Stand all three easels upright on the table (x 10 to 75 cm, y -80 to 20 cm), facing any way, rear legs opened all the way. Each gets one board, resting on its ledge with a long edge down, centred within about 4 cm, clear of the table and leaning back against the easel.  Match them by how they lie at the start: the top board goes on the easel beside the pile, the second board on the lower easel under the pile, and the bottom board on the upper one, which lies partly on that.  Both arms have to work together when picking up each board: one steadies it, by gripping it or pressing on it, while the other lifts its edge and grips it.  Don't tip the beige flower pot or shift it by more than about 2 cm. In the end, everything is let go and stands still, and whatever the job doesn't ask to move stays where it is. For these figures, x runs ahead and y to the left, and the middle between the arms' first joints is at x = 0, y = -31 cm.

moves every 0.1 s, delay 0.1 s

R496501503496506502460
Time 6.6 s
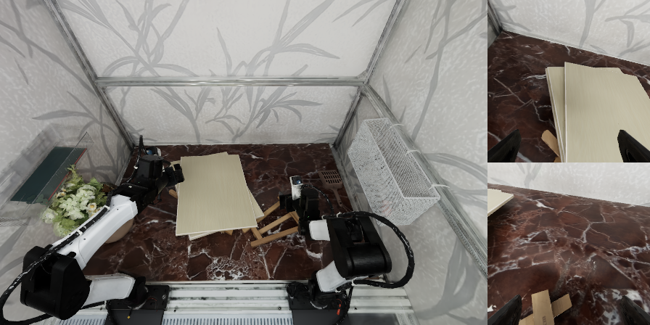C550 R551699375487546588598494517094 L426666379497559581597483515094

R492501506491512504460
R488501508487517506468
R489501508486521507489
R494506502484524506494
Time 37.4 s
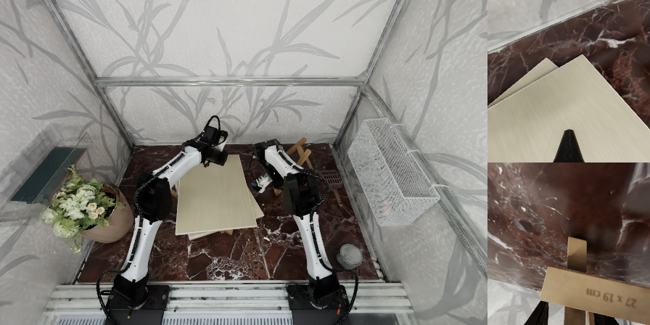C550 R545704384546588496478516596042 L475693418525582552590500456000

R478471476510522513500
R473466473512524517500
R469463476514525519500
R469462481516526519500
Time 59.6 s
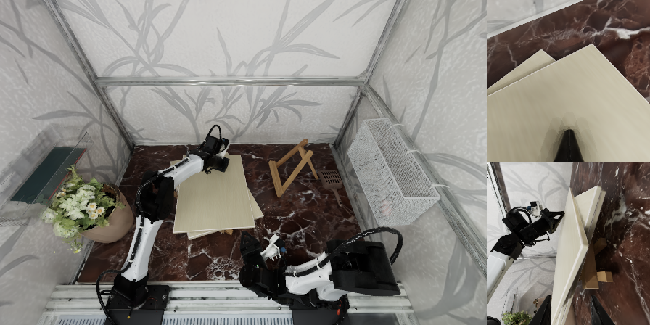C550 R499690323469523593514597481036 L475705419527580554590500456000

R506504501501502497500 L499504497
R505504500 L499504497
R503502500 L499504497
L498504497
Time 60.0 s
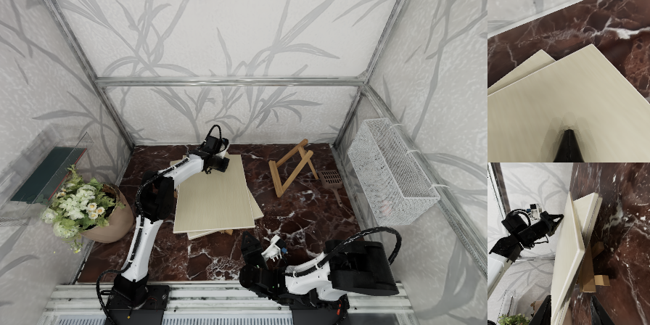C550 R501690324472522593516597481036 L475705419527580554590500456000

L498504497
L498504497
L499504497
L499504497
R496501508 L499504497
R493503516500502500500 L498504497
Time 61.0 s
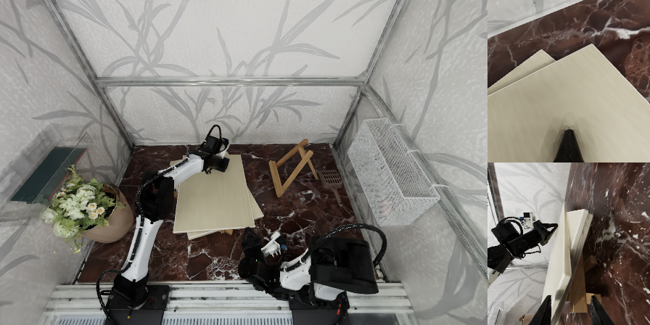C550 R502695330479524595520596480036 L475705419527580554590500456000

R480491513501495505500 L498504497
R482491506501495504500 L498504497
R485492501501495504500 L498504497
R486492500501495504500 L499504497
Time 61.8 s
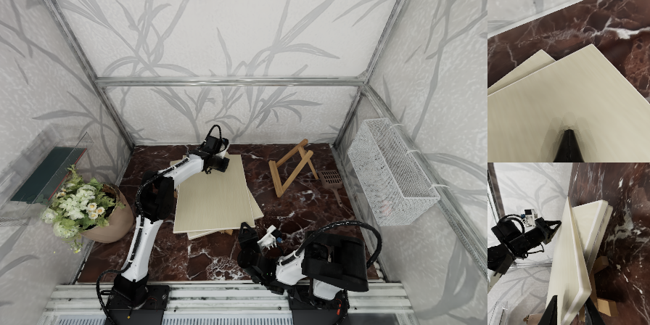C550 R499692334475524594517597480025 L475705419527580554590500456000

R497479503 L498505497
R495482503 L498505496
R493485508502500503500 L498506496
R491486514503500504500 L498506496
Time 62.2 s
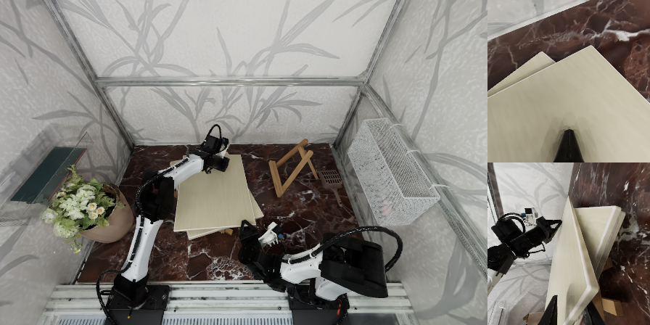C550 R500690335474527593521595478025 L476705419527579555590500456000

R488485519503500505500 L498505496
R486484522503500507500 L498505495
R485477518504500510500 L498504494497500500500
R485474512505499511500 L499503494497501500500
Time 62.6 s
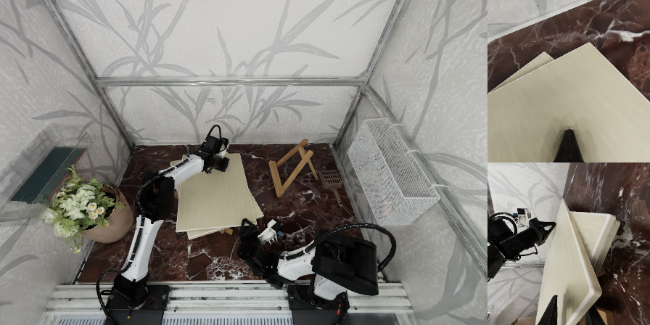C550 R500694338477530592526594476025 L475705420525579556590501457000

R485473508505499511500 L500504493496501500500
R486473508505500511500 L500504493496501500500
R487474508505500511500 L500503493496501500500
R488474508505500511500 L500503493496501500500
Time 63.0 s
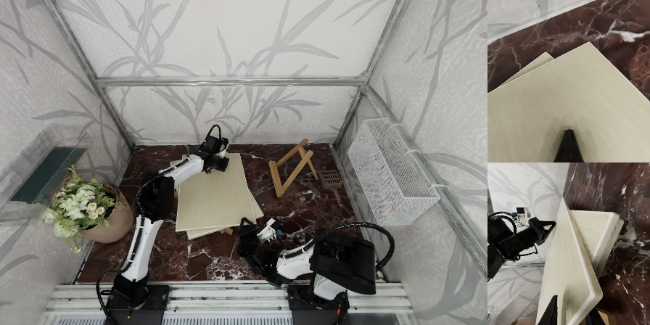C550 R499693339476530592526594476025 L475705421525579556591501458000

R490476507505500510475 L501504492496501500500
R492479506504501509475 L501504493496501500500
R494484504504501507485 L501505492496501500500
R499501498500498497490 L503508488495502500500
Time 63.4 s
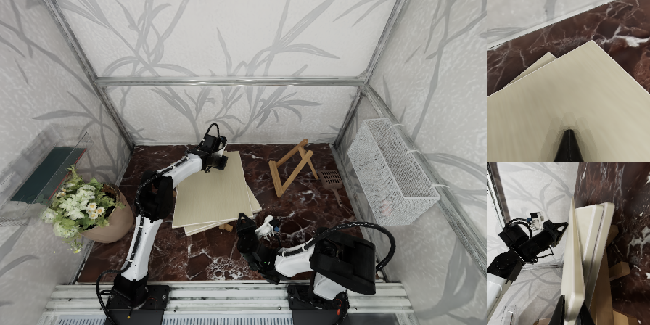C550 R496686342475522594512597481011 L473704422524578558591502459000

R502508496499498494491 L504509487494502500500
R502508496499498494491 L504509487494502500500
R502508496499498494491 L504509487494502500500
R502508497499498494491 L504509487494502500500
R502508497499498494491 L505509487494502500500
R502508497499498494491 L504494487494502500500
R502507497499498494491 L504479486494502500500
R502507497499498494491 L504469486495502500500
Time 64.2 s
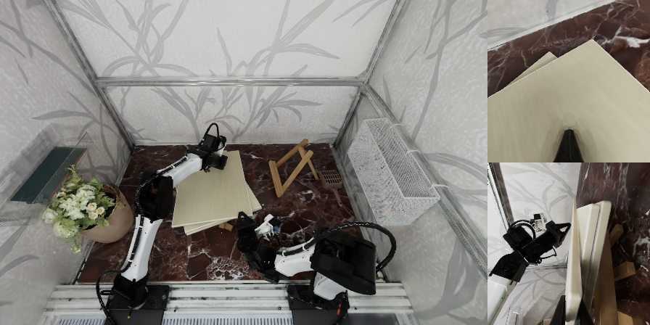C550 R496685342474521594511598481010 L473704422524579557591502459000

R502508498499499494491 L495460485496497499536
R501508498499499495491 L487452486497493498536
R501508498499500495491 L486449487499491496523
R501498498499501501491 L480448487501488495500
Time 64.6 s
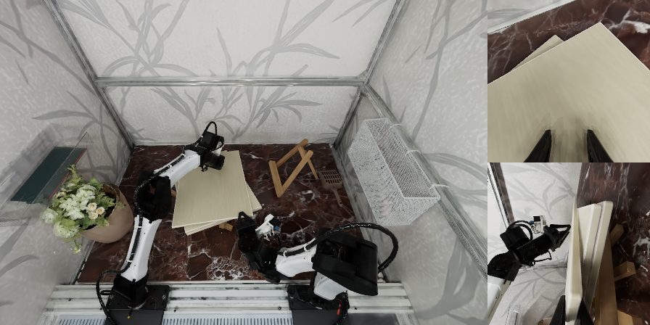C550 R496685342474521594512598482010 L469702417519585550593501462035

R501488498499502506491 L471446489503484495500
R501485499499502508491 L473447493506484495500
R508484503499504509491 L467448496507481495500
R514487508499507509491 L461450498509478496500
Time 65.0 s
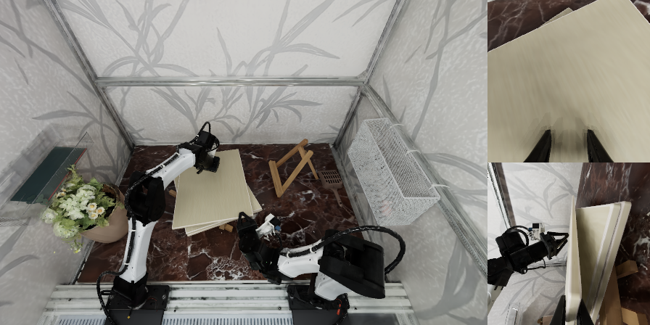C550 R497683341473522594513597481010 L462699409514589543596498472035

R516488510499508509491 L464452501510480497500
R527489515500510508491 L461452501511479497500
R539490520501513506492 L461452502511478497500
R544491521501515505492 L463452503512479497500
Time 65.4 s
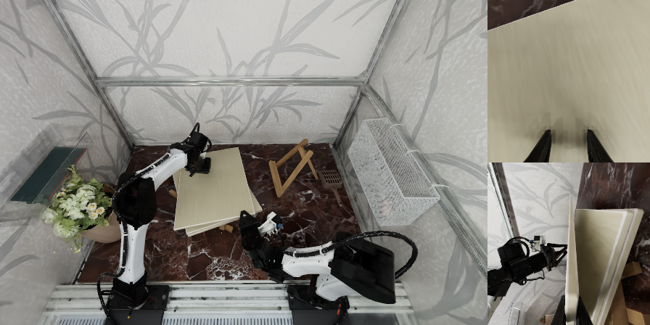C550 R499681342472522593512597480009 L452697403507591540599498489035

R550488524502516501492 L463451503513479497500
R552486527502515499493 L463451504514480497500
R554484528502515499493 L464448504515480497500
R549476526503509496493 L462445505517478497500
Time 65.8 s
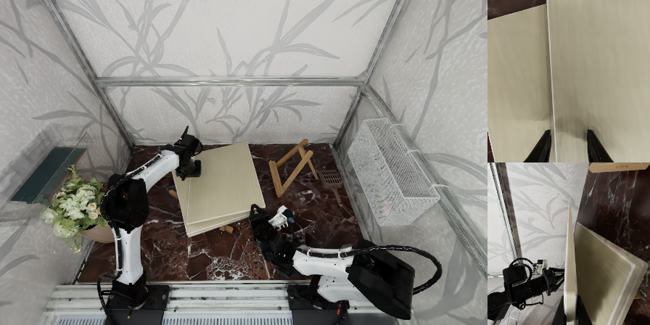C550 R510678348478522595517597481008 L440698396497594533600500507035

R539470521502502494493 L461441507519477497500
R525472515502498496493 L468439514522480497500
R517466510502493495493 L471441516522482497500
R514459508502490493493 L474443518523483497500
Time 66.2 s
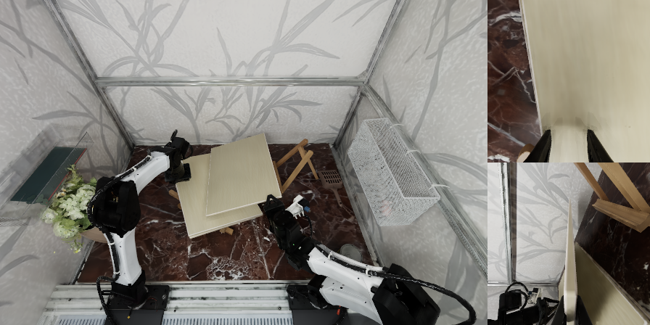C550 R524672354484523596530594483008 L428697389489596526597504524035

R509465504501491496493 L483443523524487497500
R510464501502490495493 L490442528525491497500
R512462501502489494493 L496443532526494497500
R509467500502490497493 L499445533526496497500
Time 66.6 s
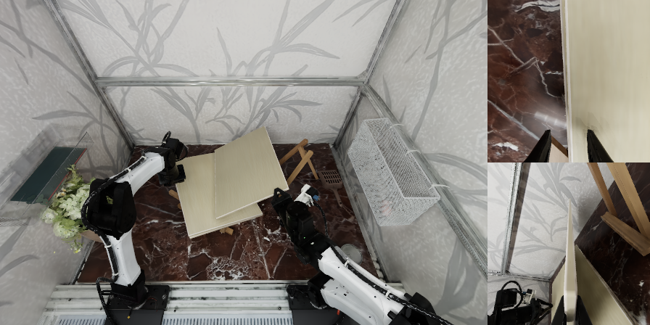C550 R530663355479524595546588488008 L423697386486596524594505533035

R512466499503490495493 L499445534526496497500
R515464498504491494493 L499444535526496497500
R513466498504492496493 L499446533525497497500
R518465497506493495493 L500454531522498498500
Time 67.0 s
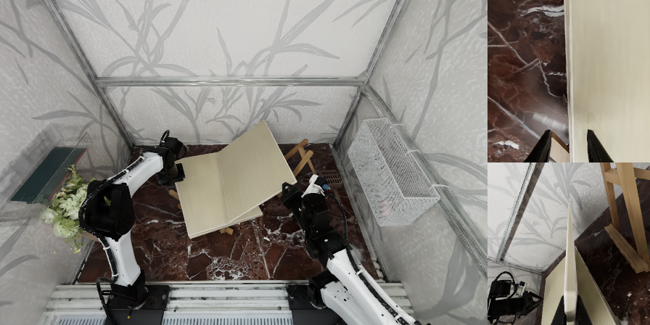C550 R537655355474525593559580495008 L423693386486595528594504535035

R523464498508493493493 L502465527518499498500
R520466499507494496493 L503479521512500498500
R523464499509495494493 L504492514507500499500
R526461500512496492493 L503498508504500499500
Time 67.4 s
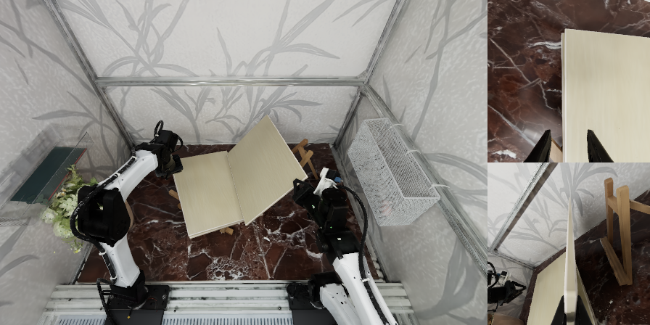C550 R545650354472525593571571502008 L422683392487590541593497537035

R519464500511496496493 L502500505
R524463504513497493493 L502502502
R526461509515497491493 L501503499
R521459509515497493493 L501503498
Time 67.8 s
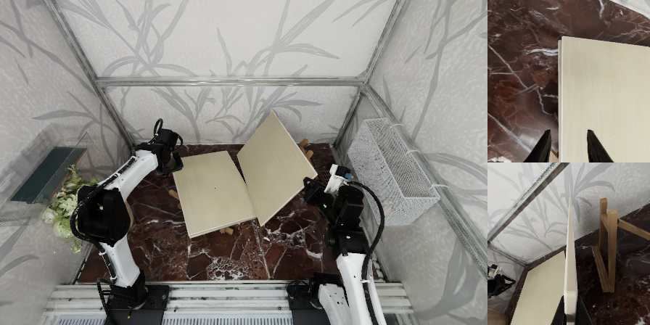C550 R554647354471525592580560509008 L423682395487588545593495537035

R520458513516498494493 L501504498
R517453514517498495493 L501504497
R518454514516500496493 L501504497
R518454514516502498493 L501503497
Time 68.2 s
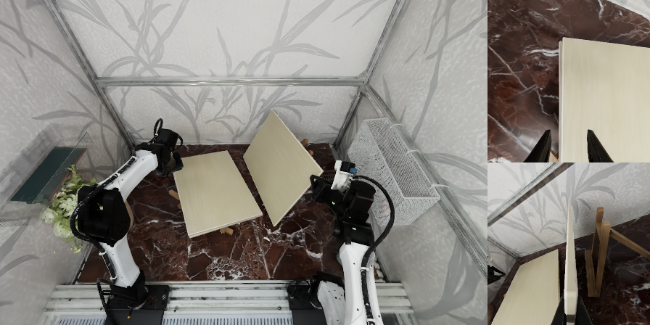C550 R559647357469526591584552514008 L423682395487588545593495537035

R516455512515504500493 L501504497
R517456512515505500493 L500503498
R518455512515506501493 L500503498
R520455512515507501493
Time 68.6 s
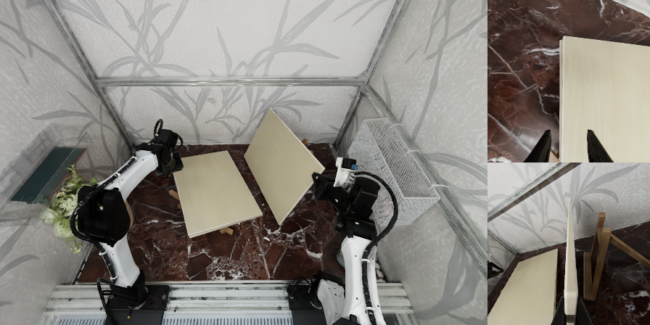C550 R560647358466525591586548519008 L423683394487589544593495537035

R520454513514507501493 L501501499
R520454513514507501493
R519454512514507501493
R516455510514507502493
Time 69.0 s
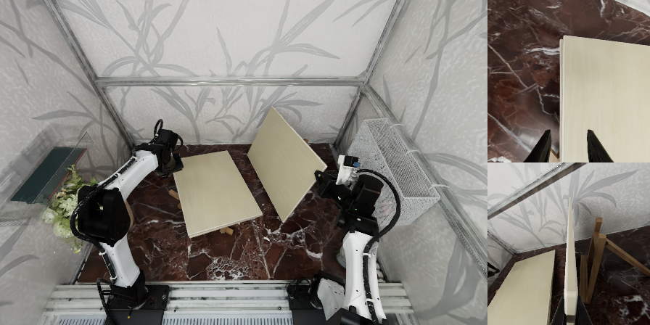C550 R563646360466525591587545520008 L423683394487589544593495537035

R514456508514507503493
R513456508513507503493
R513456508513507504493
R513456508513507504493
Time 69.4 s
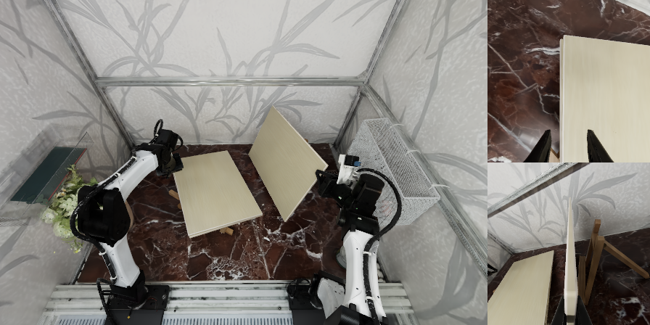C550 R563646361467525591588543521008 L423683394487589544593495537035

R513457507513507504493
R511458507513506504493
R507460505513504504493
R500463504512500505493
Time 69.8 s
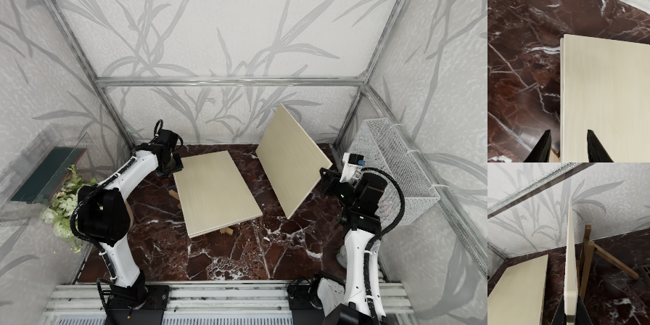C550 R567644362473524593589542515008 L423683394487589544593495537035

R498467503512499504493
R496473502510498503493
R496478502509498502493
R497483501507498501493
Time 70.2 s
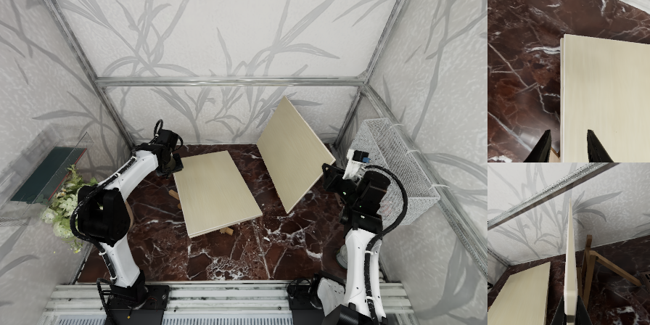C550 R568639362474519595588544516008 L423683394487589544593495537035

R498486500506499500493
R499491500504500499493
R500495500503500498493
R501498500
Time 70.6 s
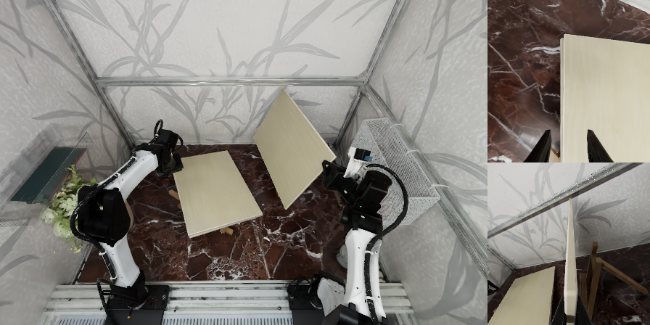C550 R567636363472514595587545519008 L423683394487589544593495537035

hold
hold
R501502499
R502502500
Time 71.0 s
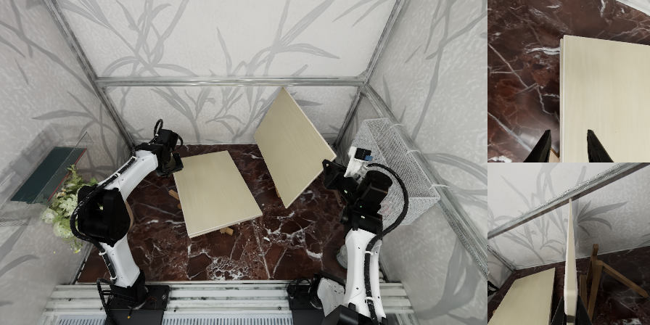C550 R567635363472513595588544520008 L423683394487589544593495537035

R501502500
R501503500
R501503500
R501503500
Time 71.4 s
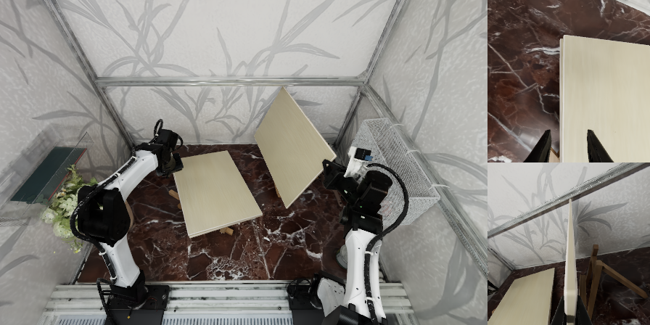C550 R567635363472513595588543520008 L423683394487589544593495537035

R500503500
R511504498500504499493 L499512501
R522506497501508497493 L499523502
R524508497501508497493 L498533503
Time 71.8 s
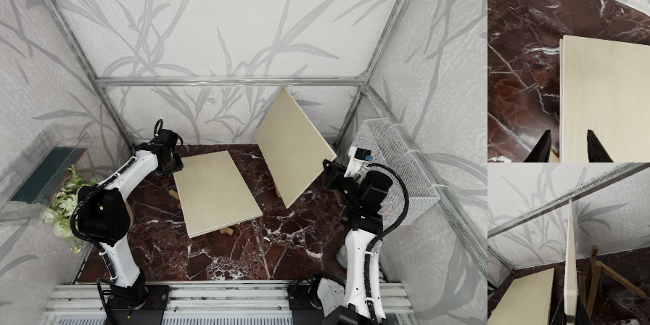C550 R568634362473512596588542520008 L423683394487589544593495537035

R521511498501507498493 L498541503
R513513500501505499493 L497537504
R508515501 L497530504
R505516502500502500493 L497522503
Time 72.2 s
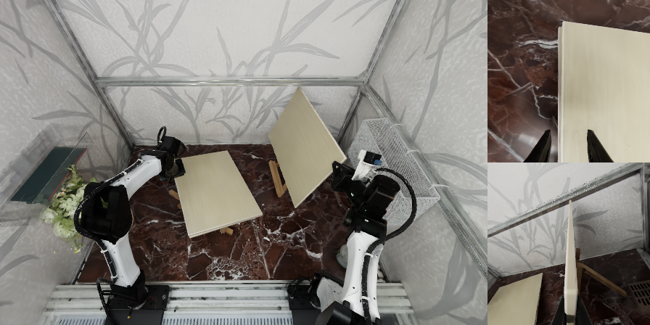C550 R575636361482512598591540512008 L423693394487590543593496537035

R506515502 L496518501
R503515500501502500493 L495518500
R501516499 L495519498
R499518497501502501493 L495516499
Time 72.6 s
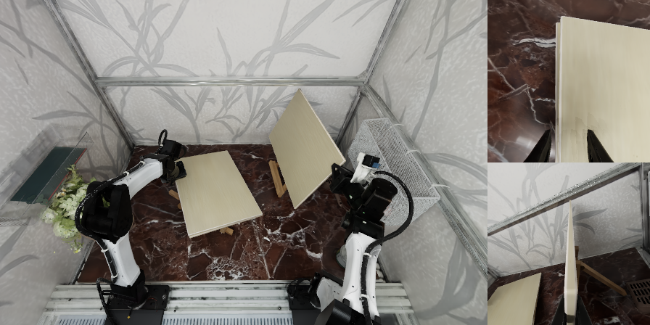C550 R576639361482511598591540512008 L423696395488589544593494537035

R498518497501502501493 L495513499
R499518497502503500493 L495511499
R498517497502503500493 L495510498
R497516497502503500493 L495510497
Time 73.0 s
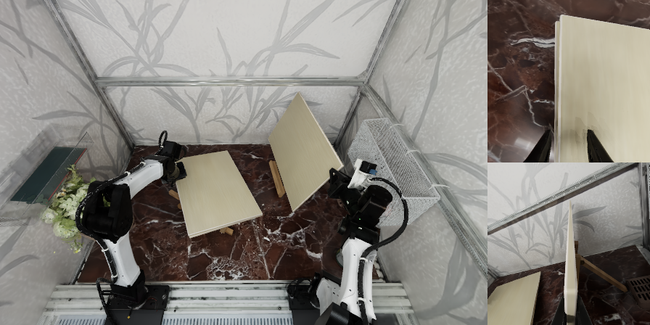C550 R575643360483509598591540512008 L423698395488588545593494537035

R498515498502503500493 L496509497
R500512499 L498505498
R500512500 L499504498
R500512500500502501493 L499504497
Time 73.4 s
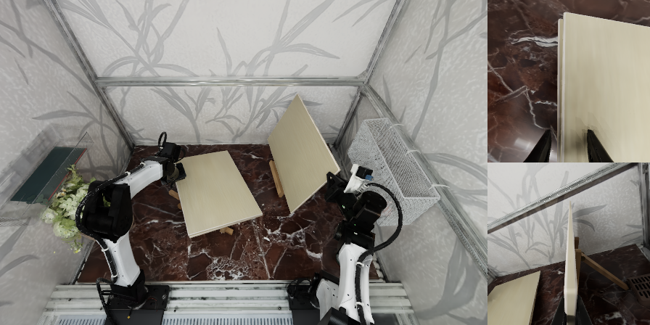C550 R573646359484507598591540512008 L422699395488588545593494537035

R499514499 L499503497
R498517499498501502493 L499503497
R498519499497501502493 L499503496
R498519500496501502493 L499503496
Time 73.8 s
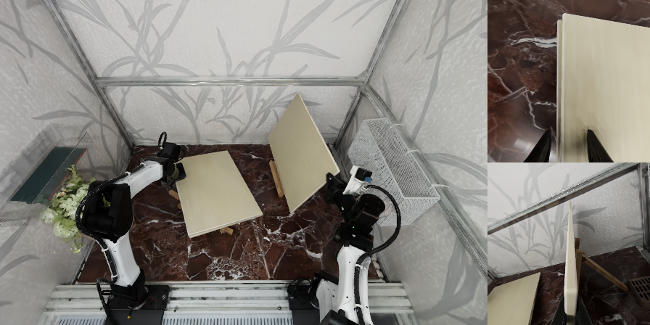C550 R573646358484505599591539512008 L422699395488588546593494537035

R499519501495501502493 L499503497
R500519501495501503493 L499503497
R500519501495500503493 L499503497
R500519501495500503493 L499503497
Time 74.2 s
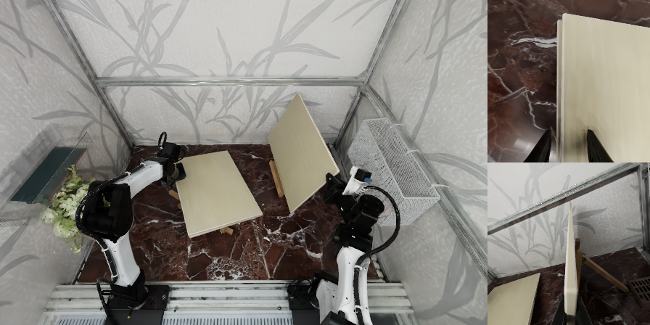C550 R572646358485505599592538513008 L422699395488588546593494537035

R500519501495501503493 L499503497
R500519501494500503493 L499503497
R500518501494500502493 L499502498
R499517501494500502493 L499502498
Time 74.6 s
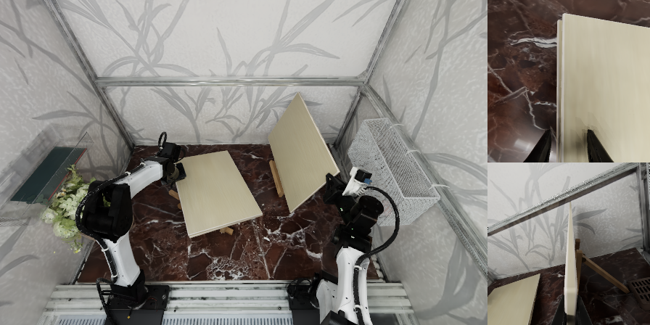C550 R572646358485504599591539512008 L422699395488588546593494537035

R499517501494500502493 L500502498
R499517501494500502493 L500502498
R500516501494500502493 L500502498
R500515501494500501493 L499502498
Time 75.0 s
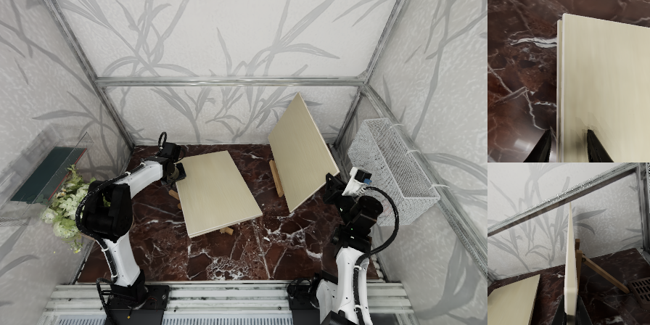C550 R572647358485503599591539512008 L422699395488588546593494537035

R499514500495500501493 L499502498
R499513500495500501493 L500502498
R499513500495499501493 L500501498
R499512500495499501493 L500501498
R500512500495499501493 L499501498
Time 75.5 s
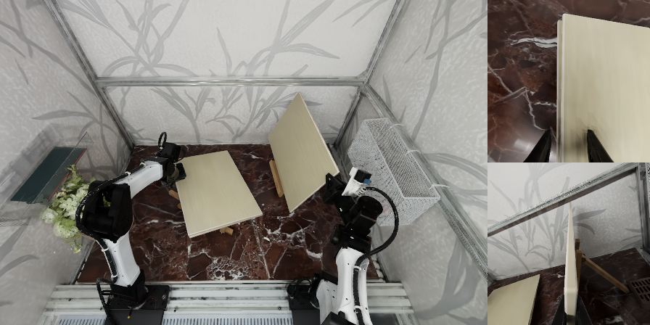C550 R572647358486503599591539512008 L422699395488588546593494537035

R500511500496500501493 L500501498
R500510500496500501493 L500501498
R500510500496500501493 L500501498
R500510500496500501493 L500501498
R500510500496500501493 L500501498
R500510500496500501493 L500501498
R500510500496500501493 L500501498
R500510500496500501493
R500510500496500501493
R500510500496500501493
R501505499496500501493 L503501500
R503500499496500501493 L506501501
R503501496496500501493 L510502503
R503500493497499500493 L514501505
R500505493 L517500505
R498508495 L522499504501500497500
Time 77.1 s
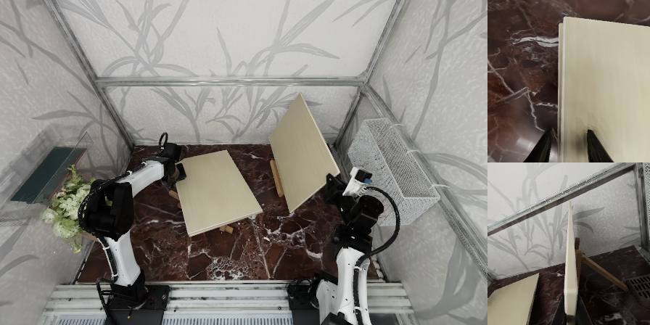C550 R573647357486505599591540511008 L421701396485589544592497538035

R497507497 L527499504502501495500
R498507497 L531499505502502494500
R499507498498499500525 L535500506502502494500
R499507498498500500525 L537501507502502494500
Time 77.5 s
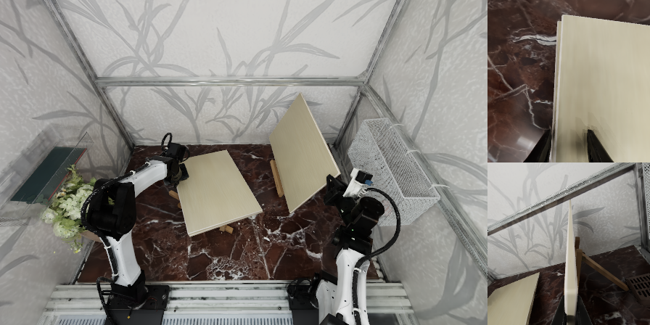C550 R573648357486506599591539511010 L424701395482588544592498540035

R502504498499500501519 L532500506502502494500
R506479500508500499500 L527500505502503494500
R503472488510497499500 L522500505501503493500
R498475475508494500500 L521500505501503493500
